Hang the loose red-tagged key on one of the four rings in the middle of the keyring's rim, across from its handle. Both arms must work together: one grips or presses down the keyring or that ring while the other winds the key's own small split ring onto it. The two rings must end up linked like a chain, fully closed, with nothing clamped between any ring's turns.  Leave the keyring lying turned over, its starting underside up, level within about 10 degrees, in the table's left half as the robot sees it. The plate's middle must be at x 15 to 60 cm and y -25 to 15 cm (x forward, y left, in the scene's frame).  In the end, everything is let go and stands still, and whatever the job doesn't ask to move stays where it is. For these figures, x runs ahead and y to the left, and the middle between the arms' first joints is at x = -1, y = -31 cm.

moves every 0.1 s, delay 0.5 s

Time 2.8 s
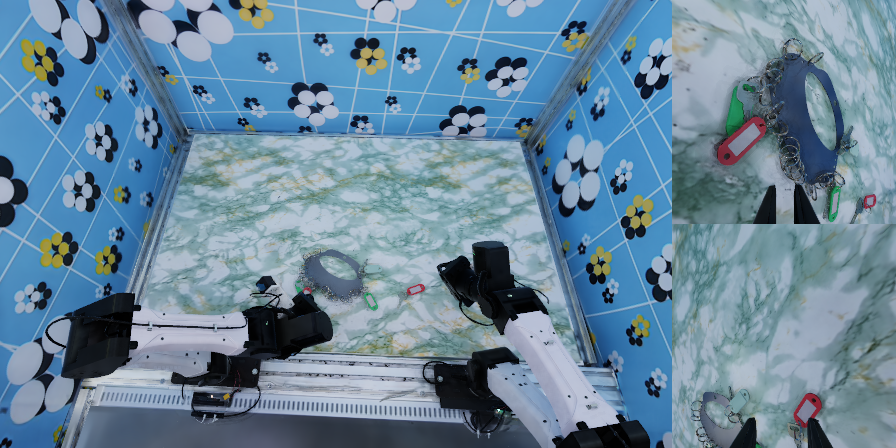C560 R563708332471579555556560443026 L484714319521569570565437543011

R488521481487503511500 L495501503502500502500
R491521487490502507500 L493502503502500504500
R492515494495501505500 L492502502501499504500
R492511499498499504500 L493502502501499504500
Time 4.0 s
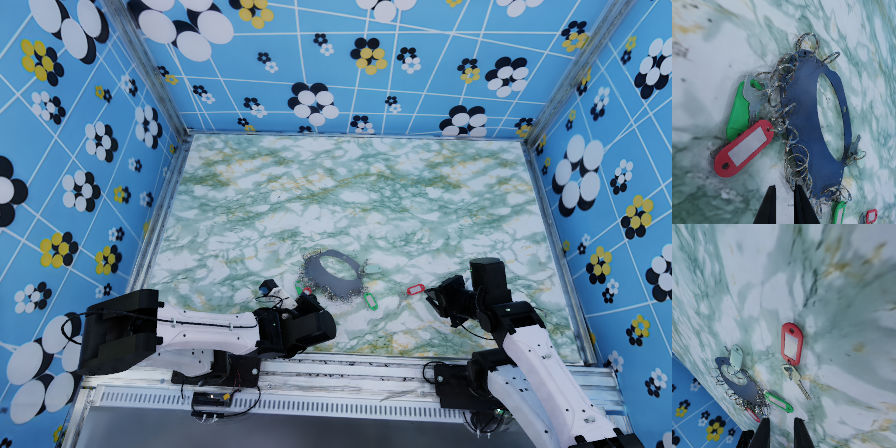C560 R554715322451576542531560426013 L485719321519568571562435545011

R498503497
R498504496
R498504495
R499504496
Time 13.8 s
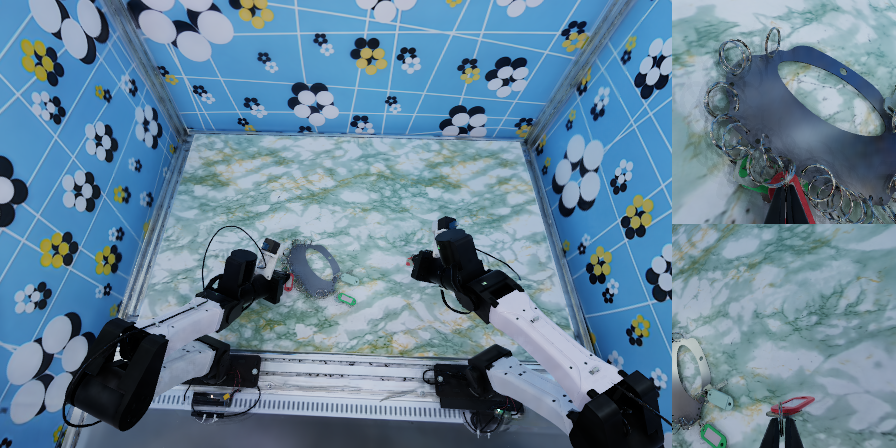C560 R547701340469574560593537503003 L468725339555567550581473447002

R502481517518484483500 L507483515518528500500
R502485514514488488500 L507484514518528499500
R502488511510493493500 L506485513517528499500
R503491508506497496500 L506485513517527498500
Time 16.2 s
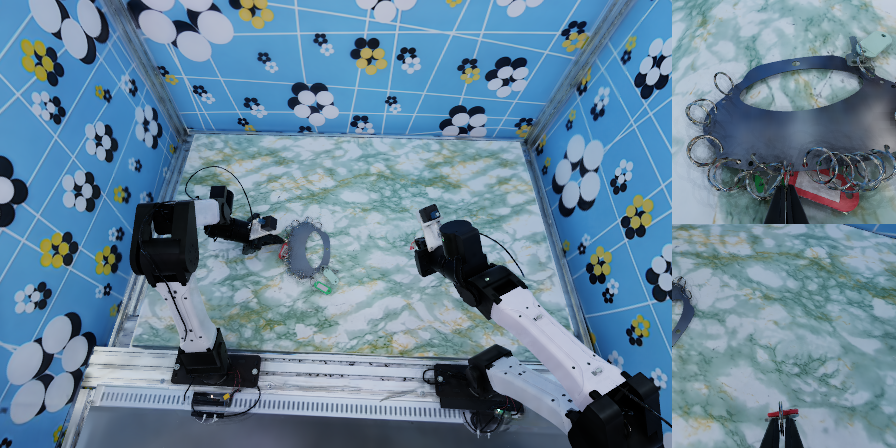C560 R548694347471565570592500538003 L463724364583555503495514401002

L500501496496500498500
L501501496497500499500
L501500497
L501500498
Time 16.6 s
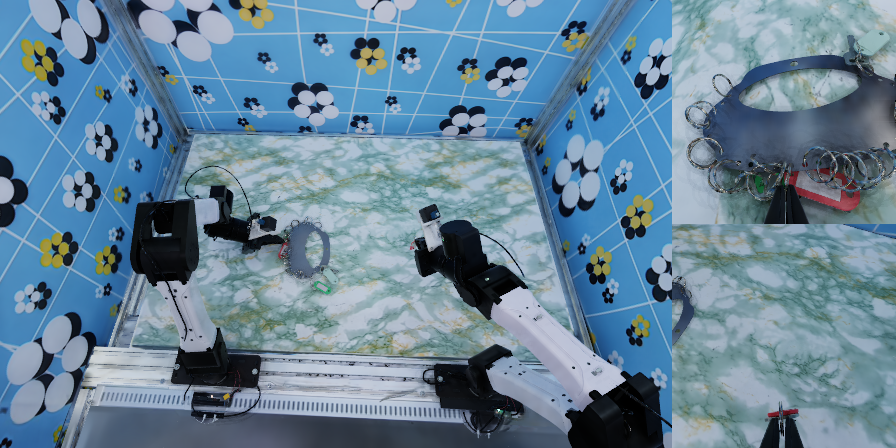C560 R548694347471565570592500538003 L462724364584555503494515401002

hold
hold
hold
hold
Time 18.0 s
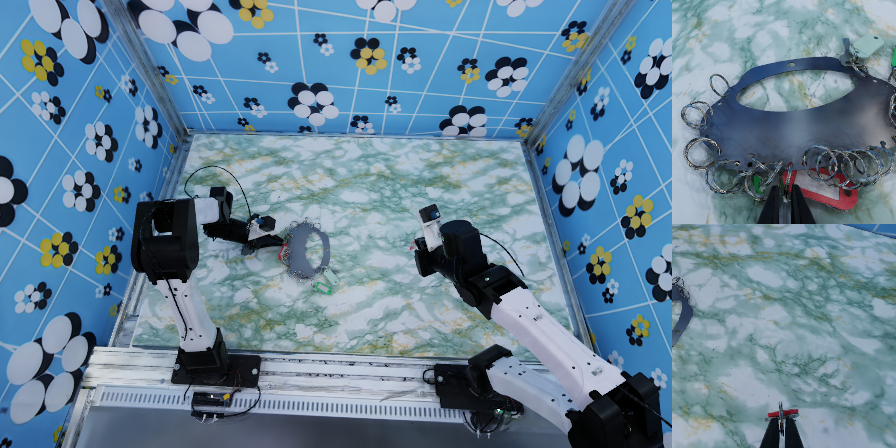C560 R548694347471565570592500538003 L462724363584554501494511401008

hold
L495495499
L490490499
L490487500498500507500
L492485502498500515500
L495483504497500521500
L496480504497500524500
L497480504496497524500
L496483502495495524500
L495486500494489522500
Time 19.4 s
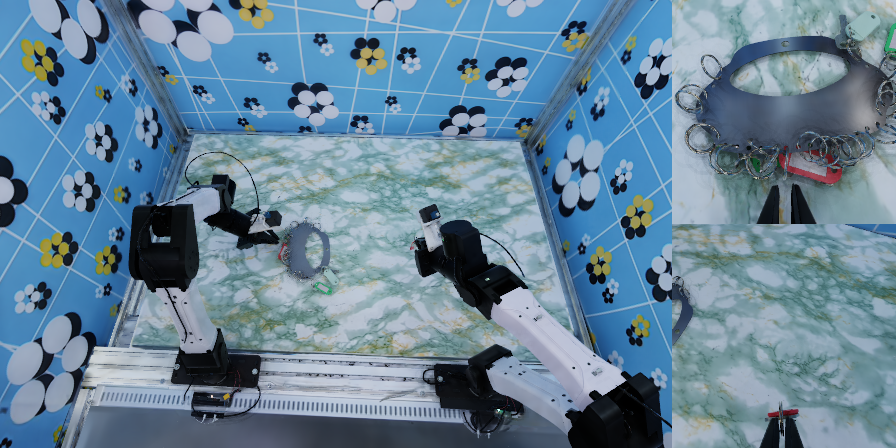C560 R548694347471565570592500538003 L460721362567575496492501400008

L500490507501473513500
L500489509502472513500
L500487510503472513500
L500487512503471512500
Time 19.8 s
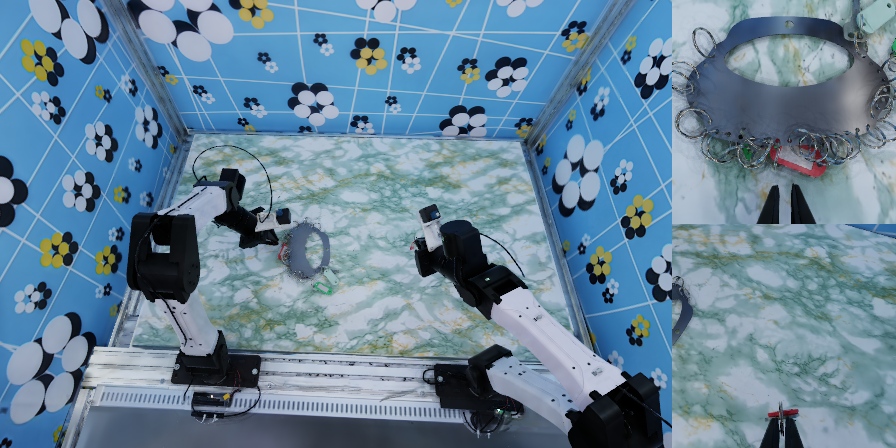C560 R548694347471565570592500538003 L460719360552585498507493400008

L499488511503471512500
L499488512502471510500
L499488512502471509500
L499487513502471507500
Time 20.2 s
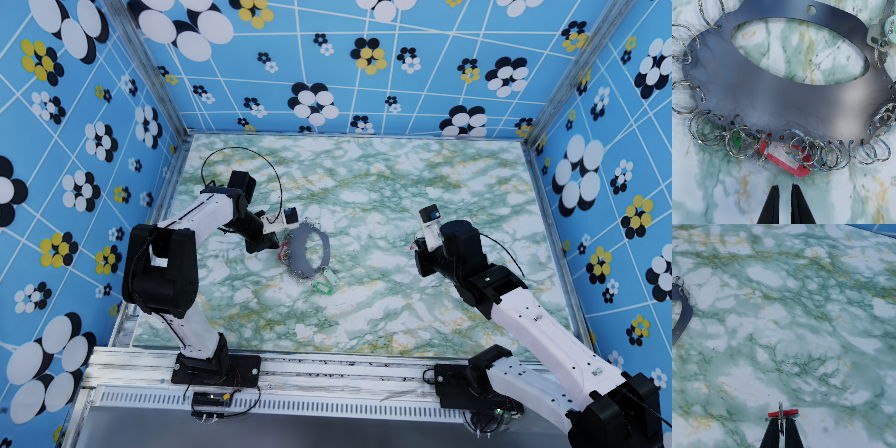C560 R548694347471565570592500538003 L460718358539592504530492405008

L500486514503471507500
L501484515503471506500
L502484515502472506500
L501486514501471505500
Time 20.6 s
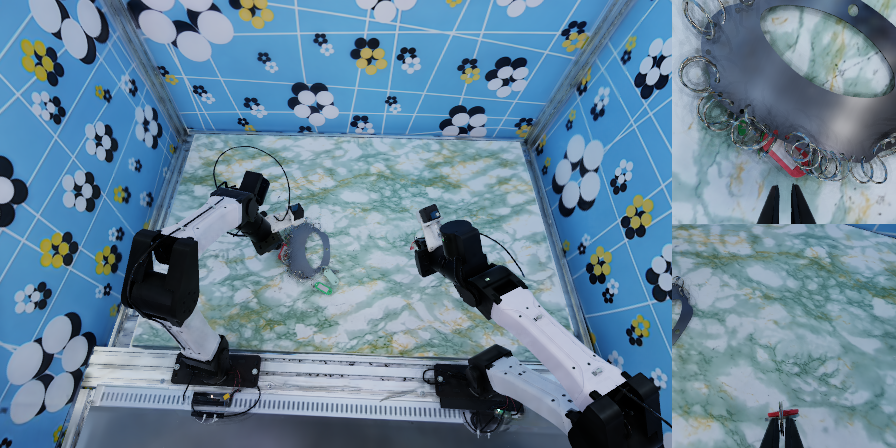C560 R548694347471565570592500538003 L461719357526596508553493415007

L501489513500471505500
L501493510500471505500
L501493510500472505500
L501492510502472504500
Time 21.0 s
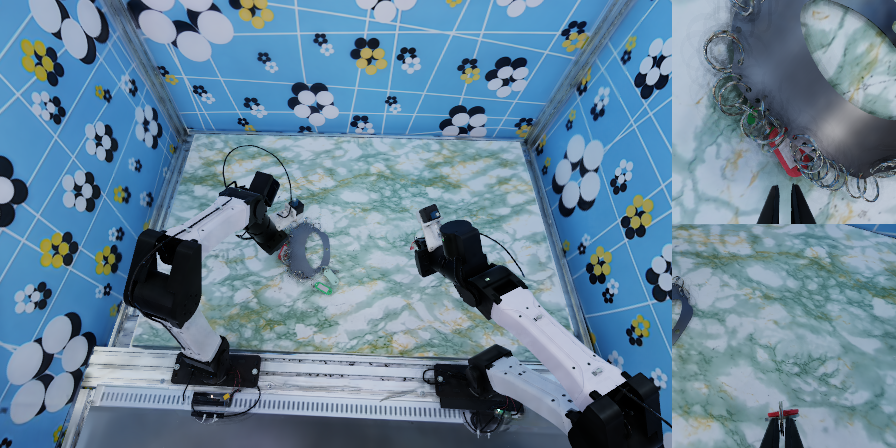C560 R548694347471565570592500538003 L462717358515598511575496434007

L501491511504471504500
L501491510505471503500
L501492510506471503500
L501492511507471502500
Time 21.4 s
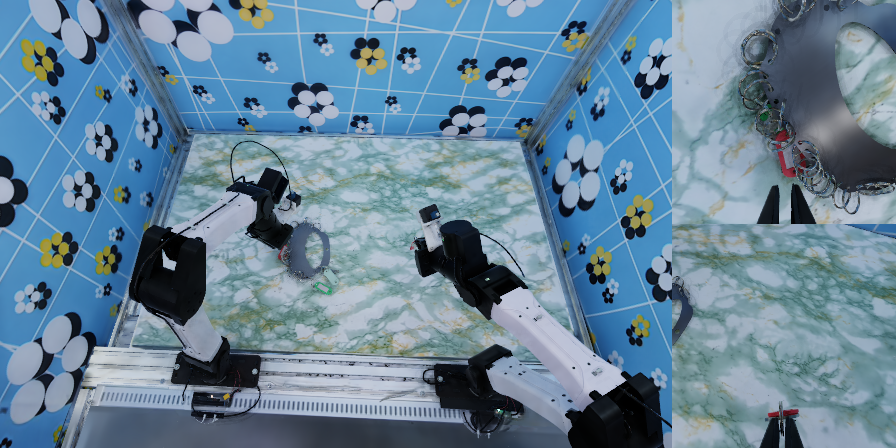C560 R548694347471565570592500538003 L463717358508599509589497454007

L501492512508471502500
L501492511508471502500
L501492511508471502500
L501492511508470502500
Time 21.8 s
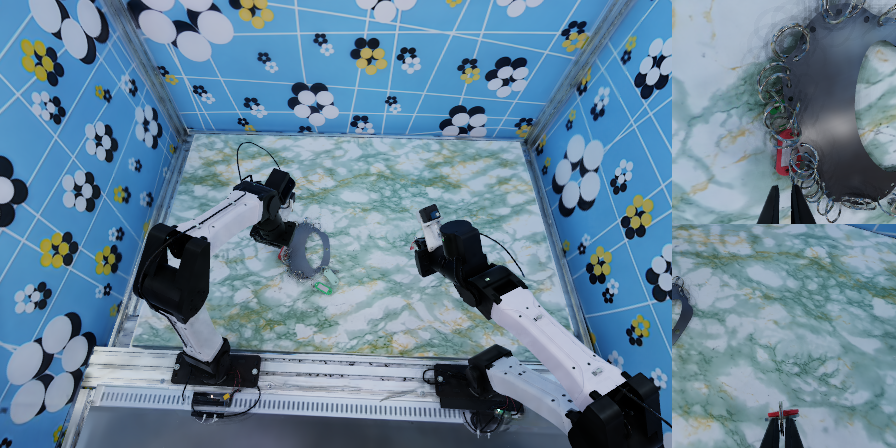C560 R548694347471565570592500538003 L463717358503600509597499475007

L500492511508470502500
L500492511508470502500
L500492512509471503500
L501492512509471504500
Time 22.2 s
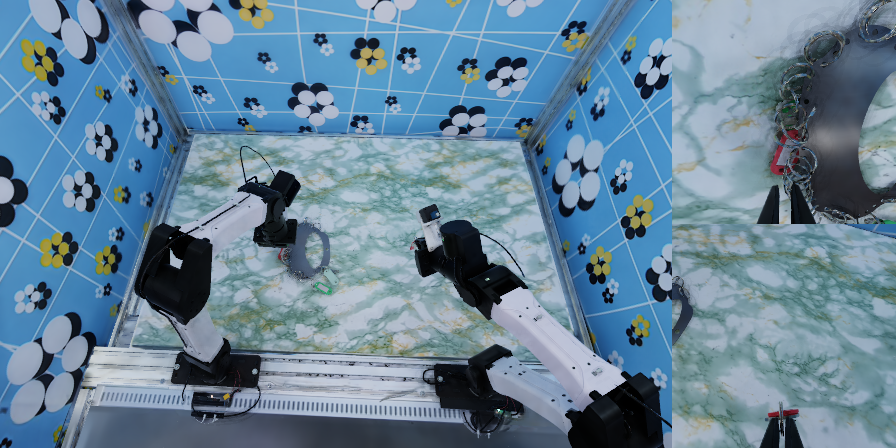C560 R548694347471565570592500538003 L464717357499599511600501501007

L501493512509471504500
L500493512509471505500
L499493512509470505500
L499493512509470506500
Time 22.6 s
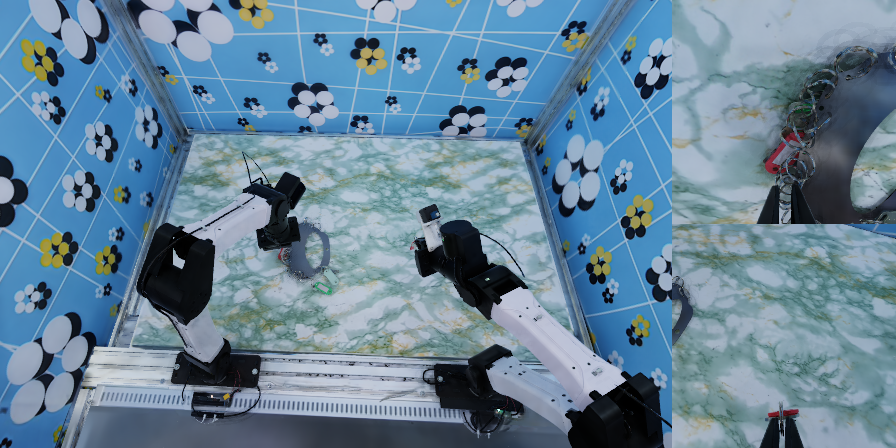C560 R548694347471565570592500538003 L464717357493599513595503530007

L499493511509471506500
L499494510509471507500
L498494508508471507500
L498494508508471507500
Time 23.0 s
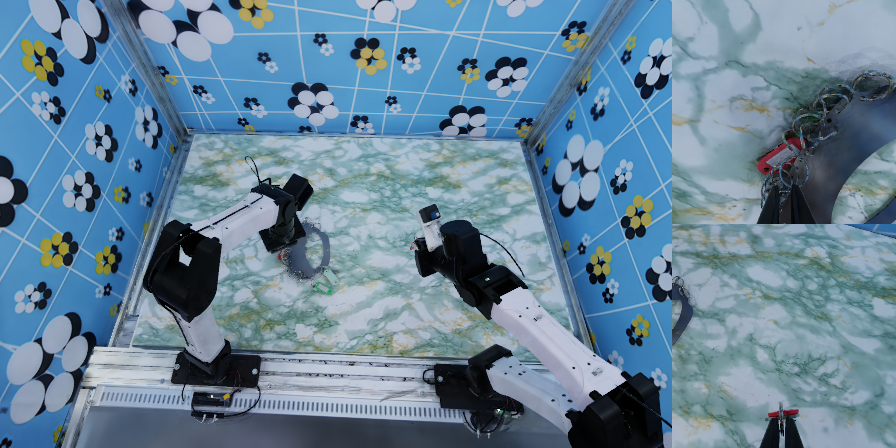C560 R548694347471565570592500538003 L465718358487598513586505551007

L497493508508471507500
L497494507508473507500
L496495506508475507500
L495497505507481506500
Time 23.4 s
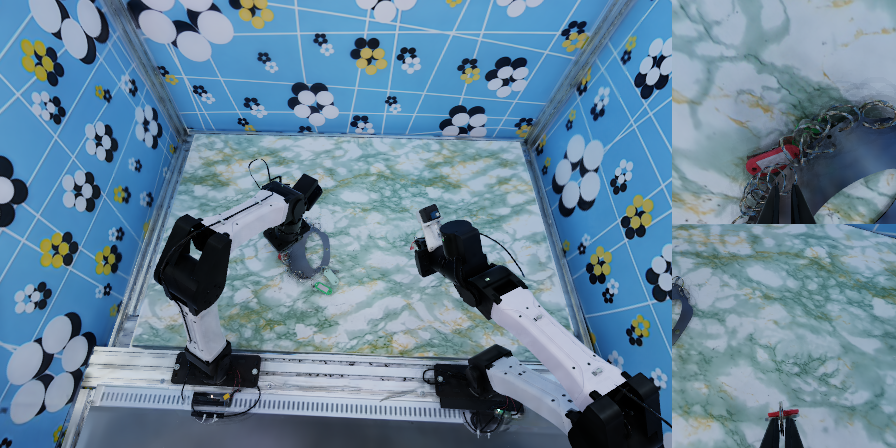C560 R548694347471565570592500538003 L467718360479597513570505572007

L494498505506485506500
L494497505505491505500
L496495506505494504500
L496493506505497504500
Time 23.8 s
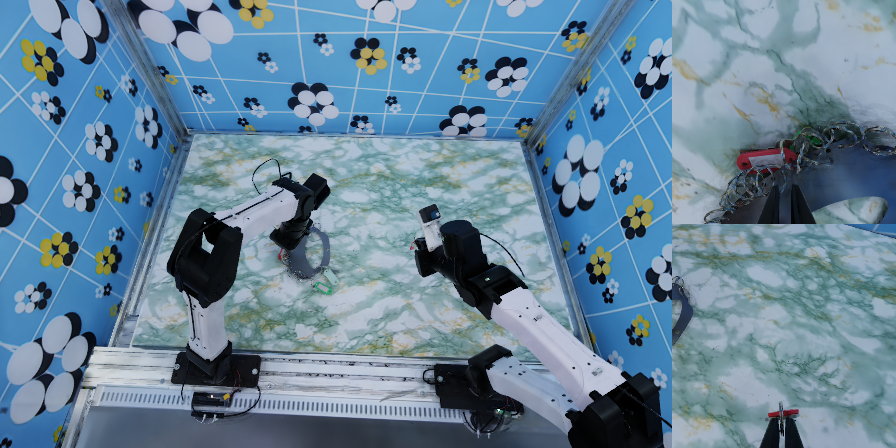C560 R548694347471565570592500538003 L467719361473596510549505587007

L497493506504498504500
L497493506504499504500
L497493506504499504500
L497494504503500503500
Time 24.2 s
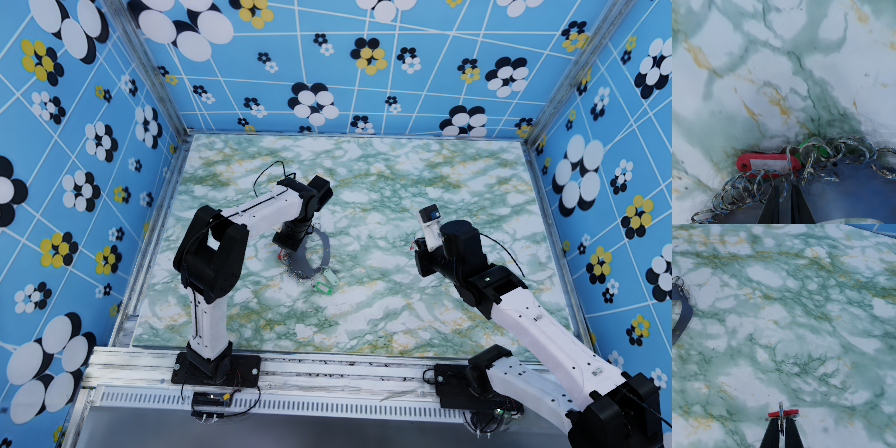C560 R548694347471565570592500538003 L467721360470595508539504592007

L498496502502500502500
L499497501
L500498501
L501498501
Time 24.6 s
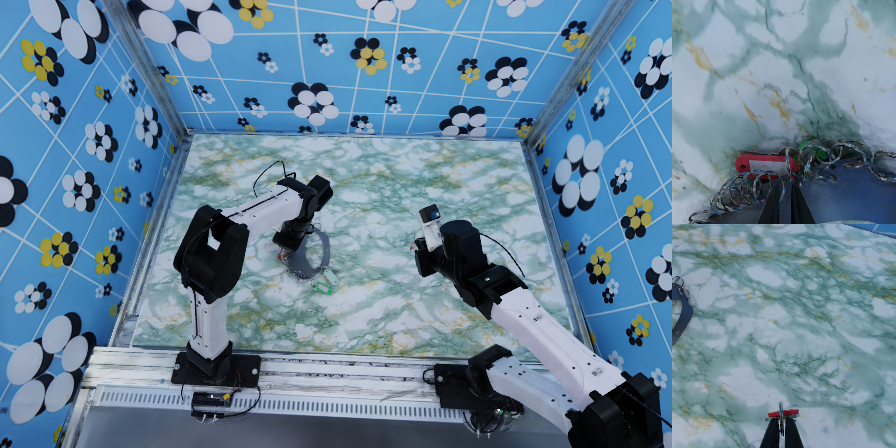C560 R548694347471565570592500538003 L466720361469594509537503593007

hold
hold
hold
hold
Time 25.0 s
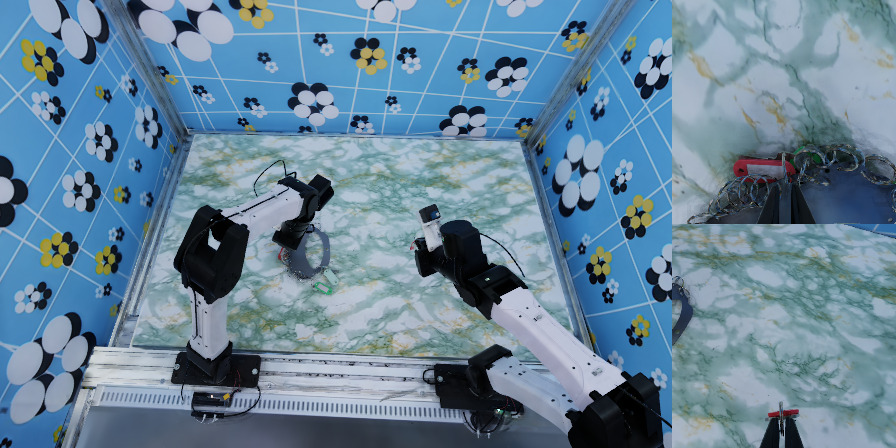C560 R548694347471565570593500538003 L466719362467594511537502593007

L500503499
L500506498
L500506498
L500508498
L499511498
L499511498
L499509498
L500507499
L500506499
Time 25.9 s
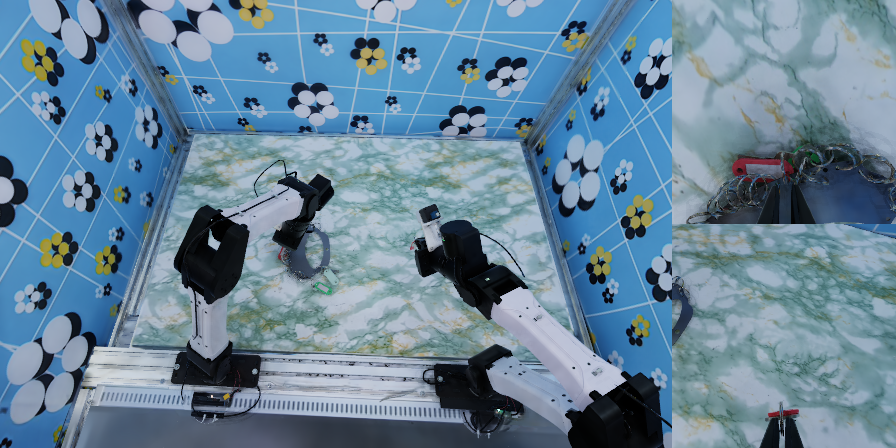C560 R548694347471565570593500538003 L466719362467594511537502593007

L499506498
L499506498
L500505499
L500503500
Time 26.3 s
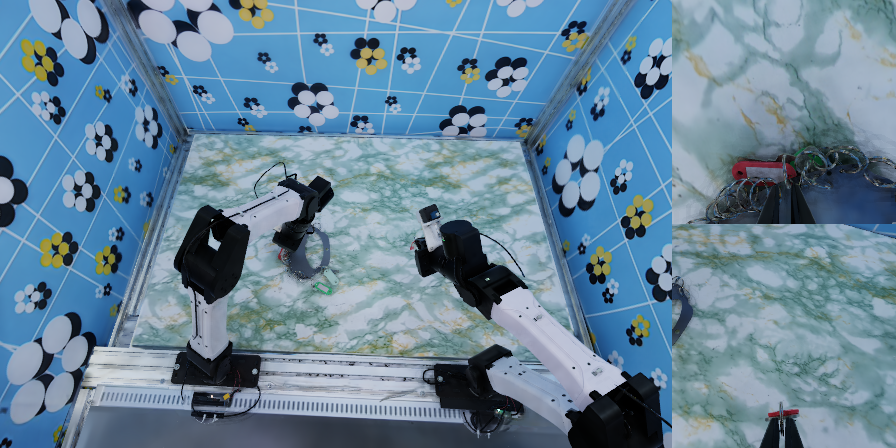C560 R548694347471565570593500538003 L466720362467594511537502593007

hold
hold
hold
hold
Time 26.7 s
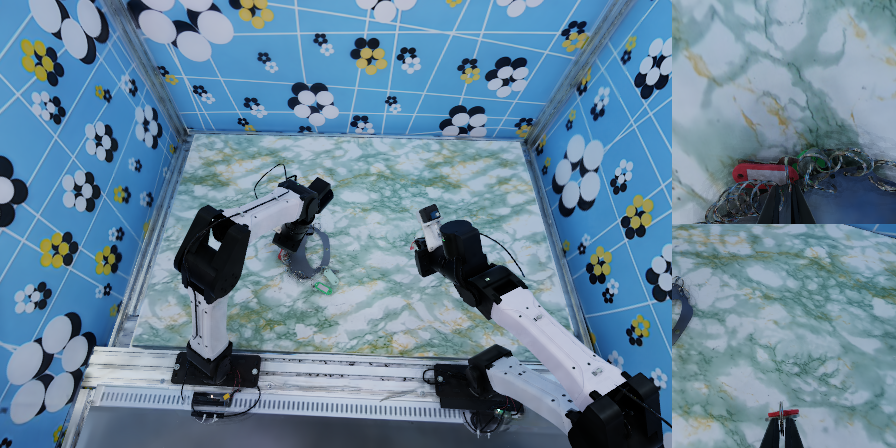C560 R548694347471565570593500538003 L465721361467594511537502593007

hold
L499502500
L499504501
L498505501
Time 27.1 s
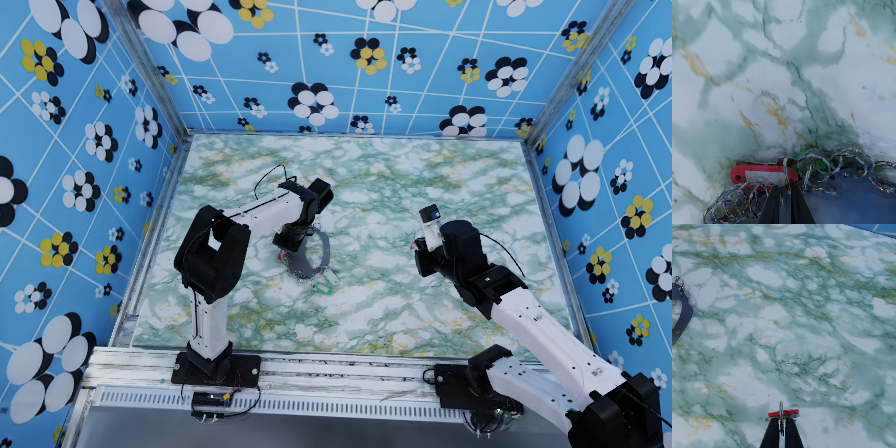C560 R548694347471565570593500538003 L465722361467594512537502593007

L498507502
L498506501
L499504501
L500502501
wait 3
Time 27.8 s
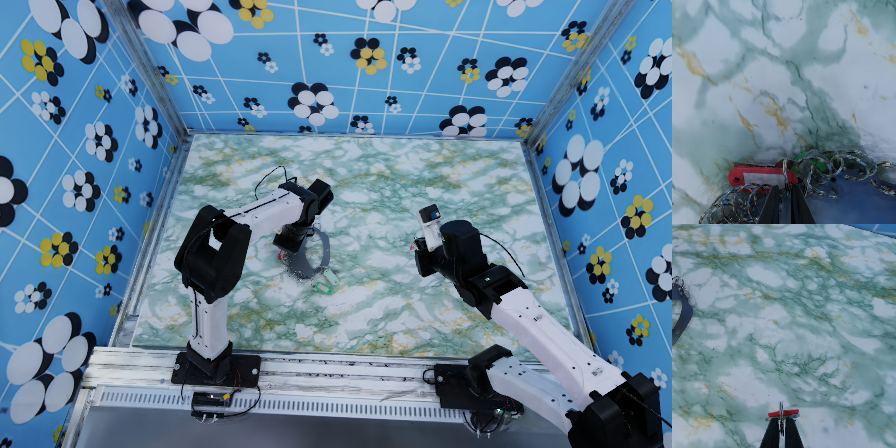C560 R548694347471565570593500538003 L466723361467594512537502593007

hold
hold
hold
L498499502
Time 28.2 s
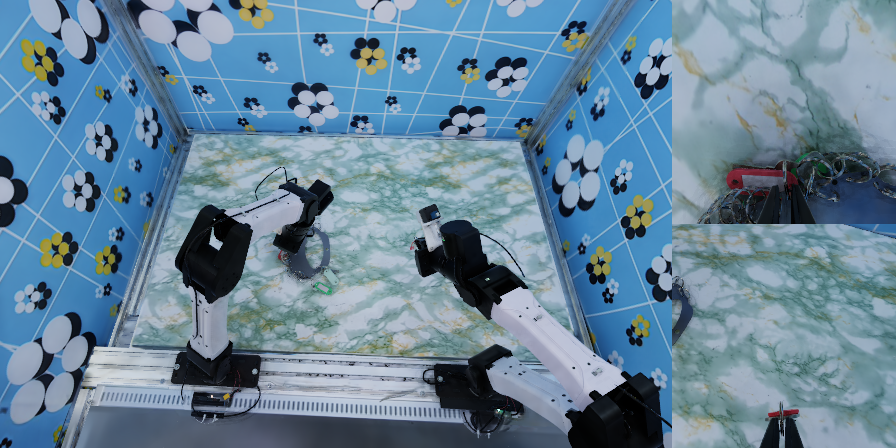C560 R548694347471565570593500538003 L466723361467594512538502593007

L497499502
L497499502
L498499502
hold
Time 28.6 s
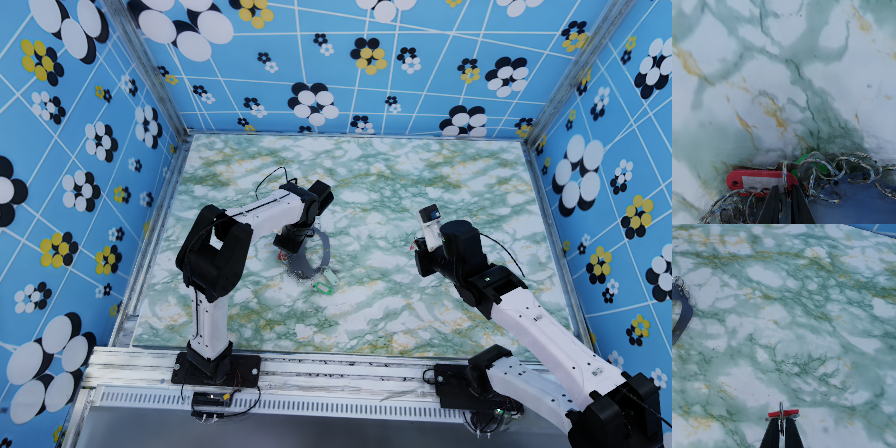C560 R548694347471565570593500538003 L465724361467594511538502592007

hold
hold
L500499501501500500495
L501499501501500500495
hold
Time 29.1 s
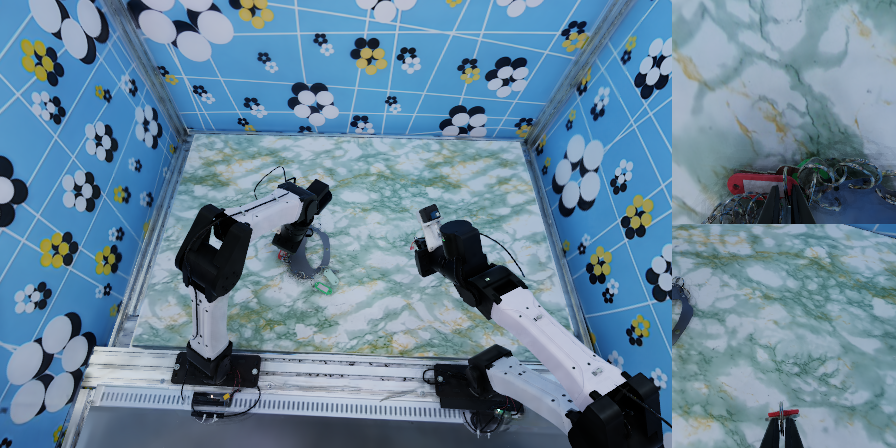C560 R548694347471565570593500538003 L465724362467594511538503592007

hold
hold
hold
hold
hold
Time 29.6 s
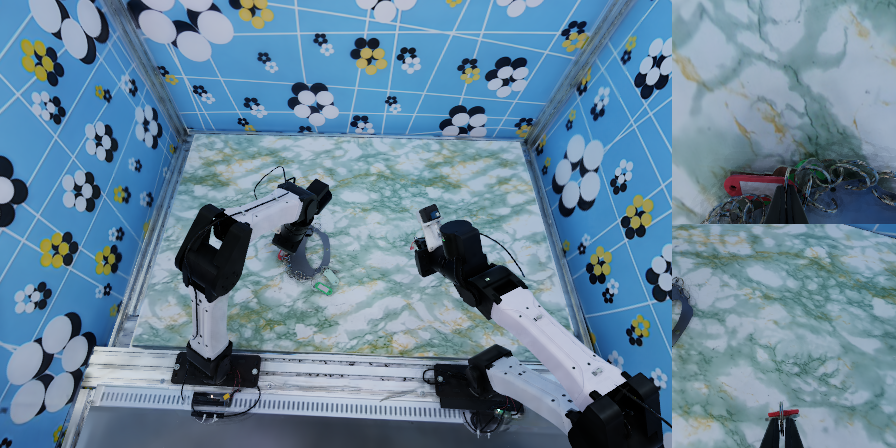C560 R548694347471565570593500538003 L465724362467594511538502592002

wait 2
L507492497501505503500
L515484493503510505500
L519476491504515508500
L522470490505519508500
L518463493506520508500
L514459495507520508500
L512458496508522508500
L512460496508523508500
L511461495508524507500
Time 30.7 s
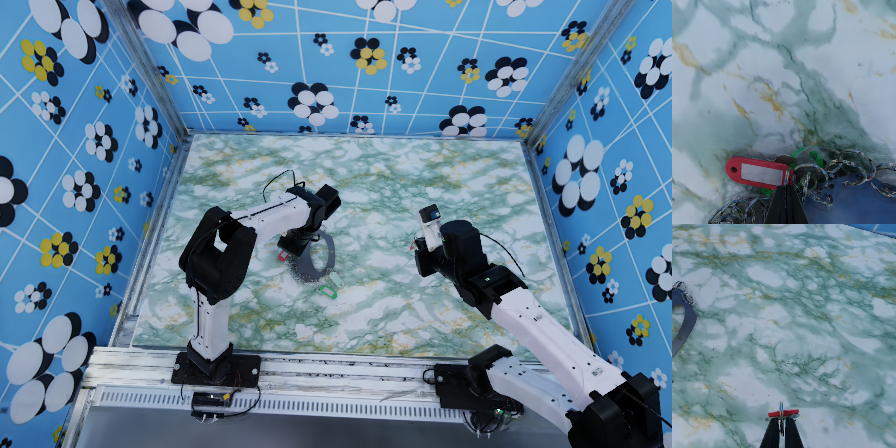C560 R548694347471565570593500538003 L472721358464591518551503586002

L510463495507525508500
L509467494507525508500
L510470495508525508500
L511473495508526507500
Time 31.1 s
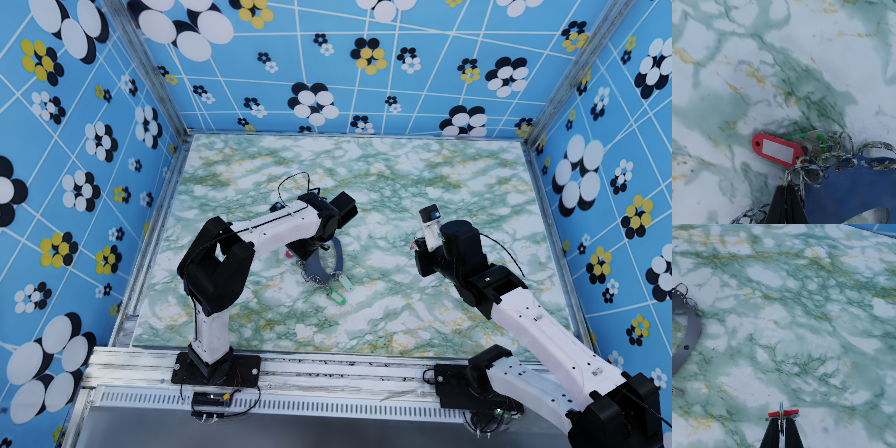C560 R548694347471565570593500538003 L478712356465588532568501573002

L512474497509526505500
L514475498510526503500
L516477500511526502500
L518478500511527501500
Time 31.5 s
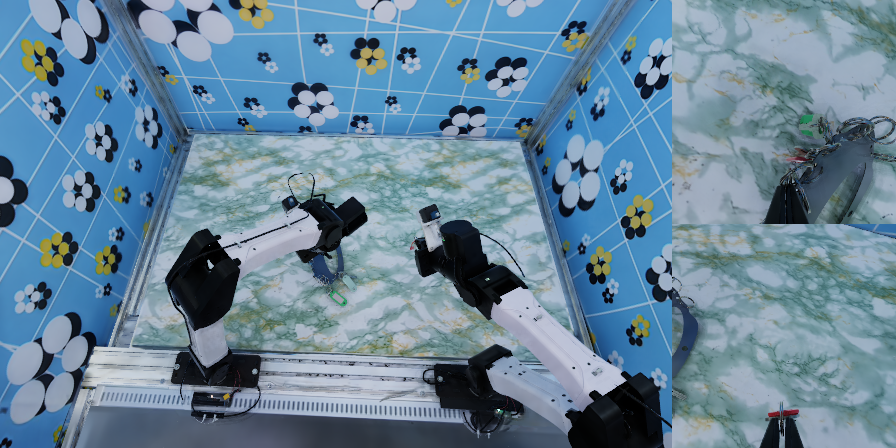C560 R548694347471565570593500538003 L481705353469585542583502556002

L520478501511527500500
L522477501512527499500
L524477501512527498500
L525477501512527497500
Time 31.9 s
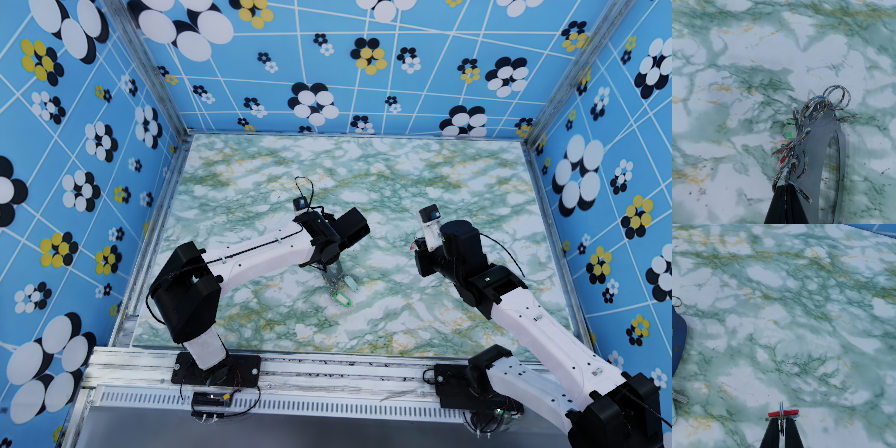C560 R548694347471565570593500538003 L485701349479582552594503533002

L526477501511527496500
L528478500509526493500
L530479499507525491500
L530480498505523486500
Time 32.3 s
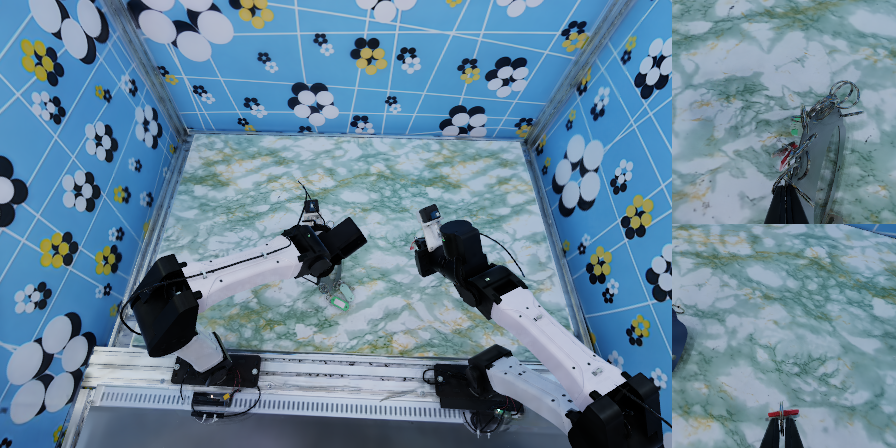C560 R548694347471565570593500538003 L488698347492579560600504508002

L531481498503521482500
L530482498500519478500
L530483499498517475500
R492501502494500504500 L529483499496515472500
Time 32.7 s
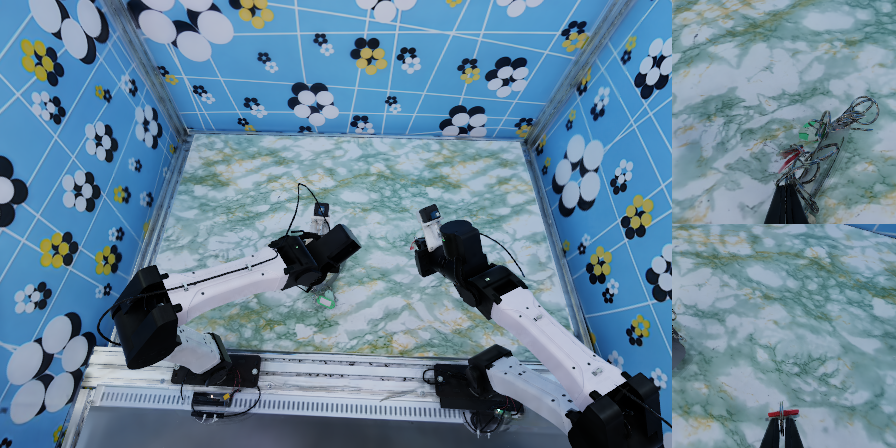C560 R548694347471565570593500538003 L493696345509576564598504482002

R484502503487500508500 L530482498496515471500
R478502504481500512500 L531481497495515470500
R475503502478499514500 L532479496495516469500
R475505498476499515500 L533478496496516468500
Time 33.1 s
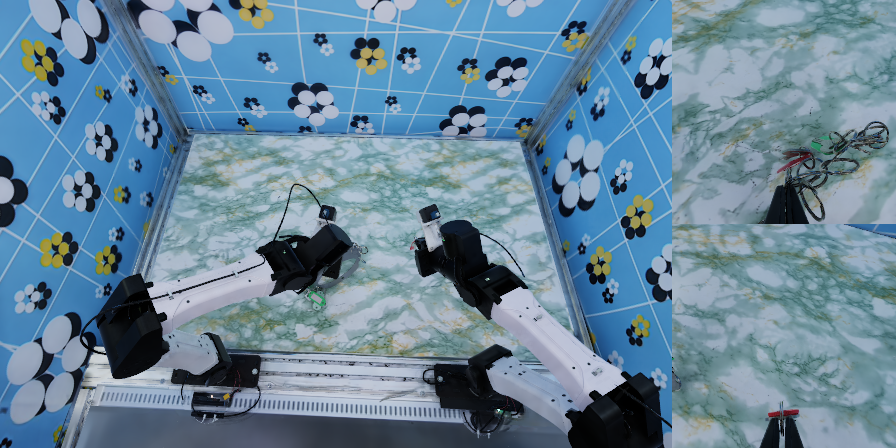C560 R548694347471565570593500538003 L497696343528577557594489468002

R474507496475499515500 L533476495496516468500
R473507495474499515500 L533473495497515467500
R473507494474499515500 L533470496497515467500
R473506494474499515500 L528469498500512472500
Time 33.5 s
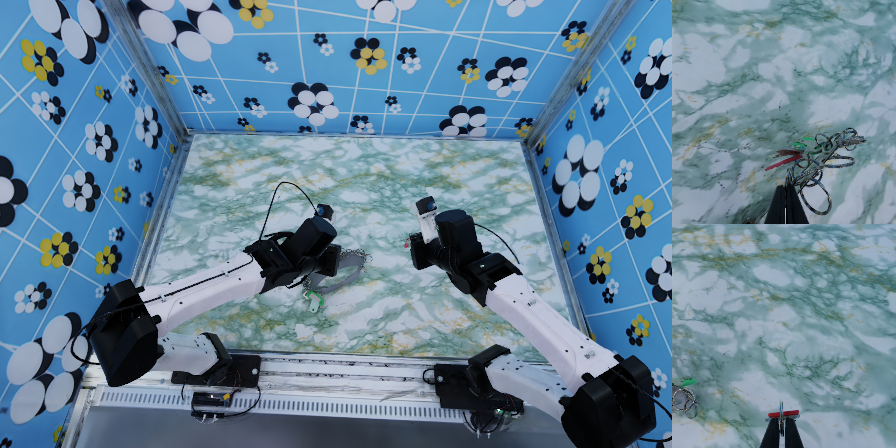C560 R543693351465571561592515536003 L500698342548576544587467463002

R473506493474498515500 L524469500503509479500
R475505492476499515500 L520471502505507484500
R476505491479500515500 L517474504505505487500
R479504488488503513500 L515476504505504488500
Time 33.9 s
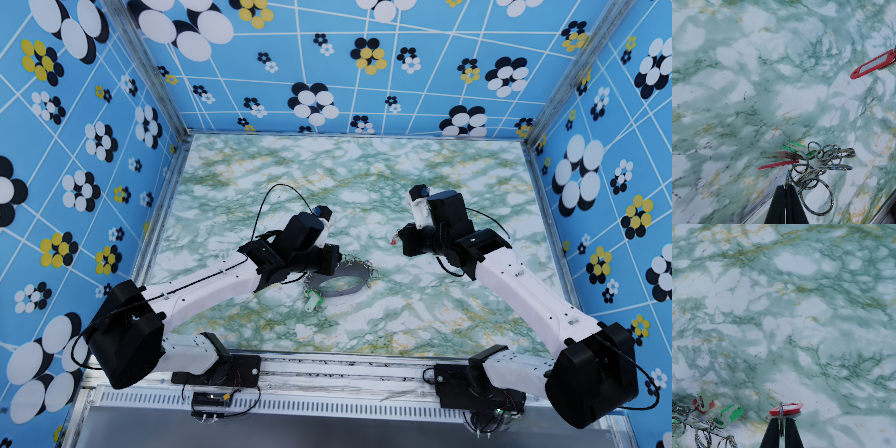C560 R536693353456576548589533531003 L504700340564570532576448461002

R482502487495506512500 L514477505506503489500
R484502488505509510500 L512478506506503490500
R486500486511510509500 L509482506506502492500
R487495491517513508500 L507485506505501494500
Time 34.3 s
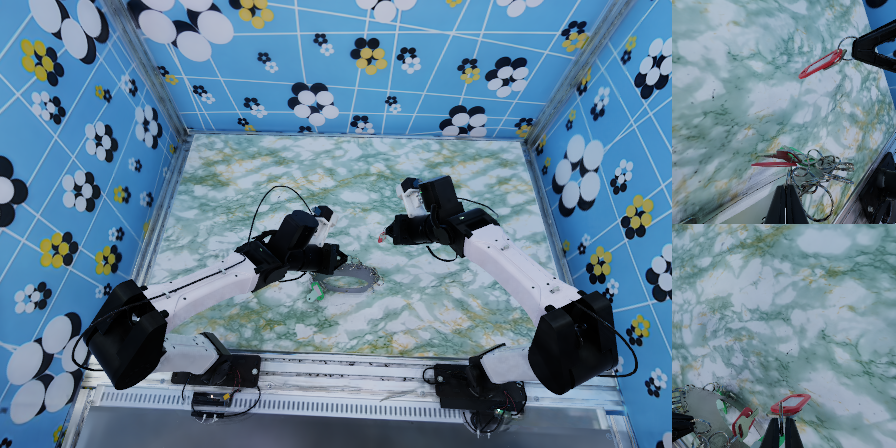C560 R529694354445576533583550522003 L506698338571565527570440460002

R489492498520515508500 L505489504504500496500
R490492501521517507500 L502493503503500498500
R492492502522518507500 L501496502
R493492502522518507500 L500498501
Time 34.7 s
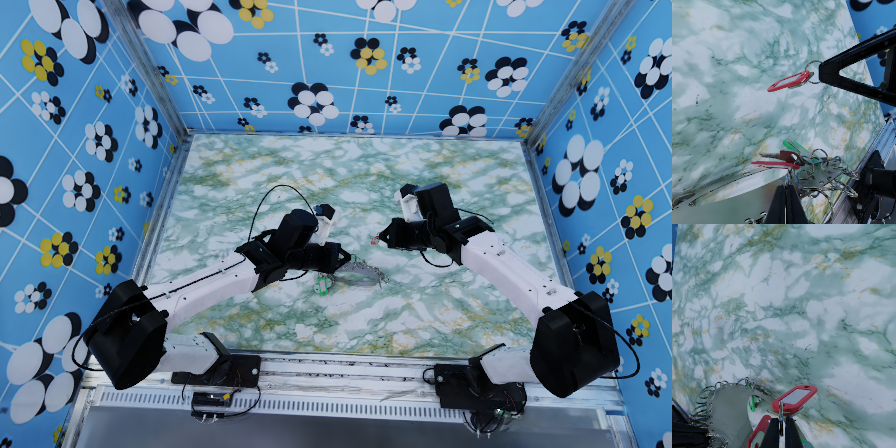C560 R526696349441572537580558515003 L508695339576560526565437458002

R495490503520517507500
R497489505518515507500
R498488505517514507500
R498489502516514507500
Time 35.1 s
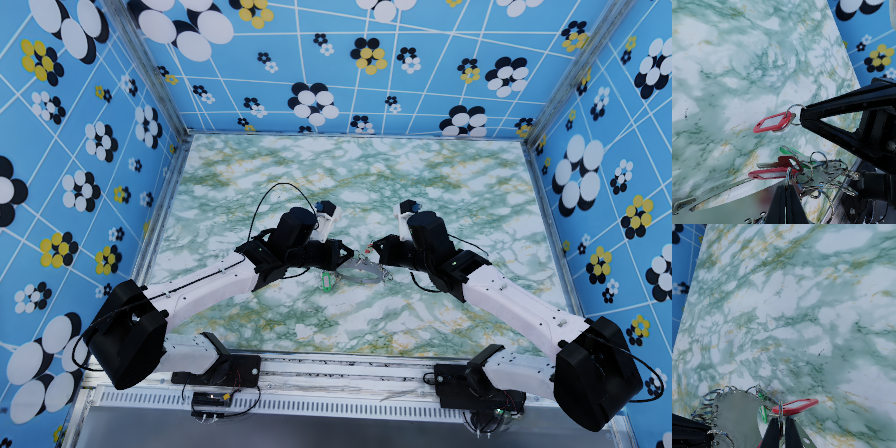C560 R522696345444561556580558517003 L510693340578556528562435456002

R497491500516513506500
R499493500513511505500
R502496503509509503500
R504498504505506502500
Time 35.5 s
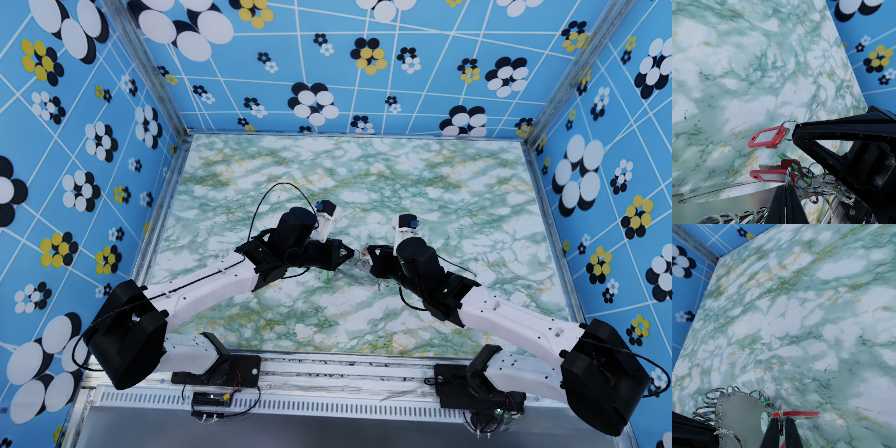C560 R519695344450547573580558517003 L510693340578556528562435456001

R503500502503504501500
R502503500
R501505499
R500505498
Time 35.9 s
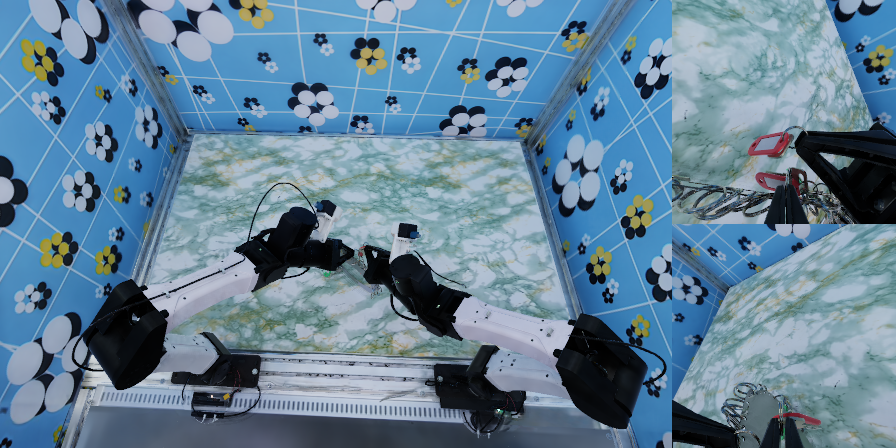C560 R518694344455537581579559517003 L510693340578556528562435456001

R500504498
R500502499
hold
hold
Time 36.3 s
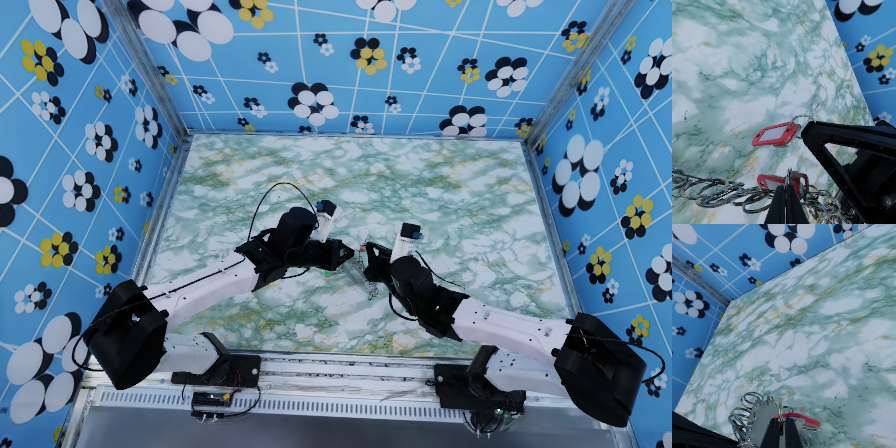C560 R519692345457534583579560516003 L510693340578556528562436455001

hold
hold
hold
hold
